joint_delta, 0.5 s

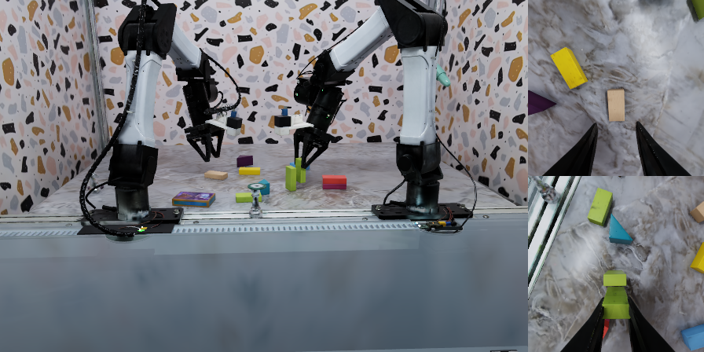R joints 36 95 60 -50 -25 -76, 204 -73 70, -17 39 -91, 92 40 0, 29. L joints -18 109 80 -63 14 100, 313 163 65, -12 -23 -97, -89 46 0, 49. Camera -866 68 347, 96 -4 -28, -4 -100 0

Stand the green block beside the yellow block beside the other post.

R502504483522499501471 L496512471540505497501
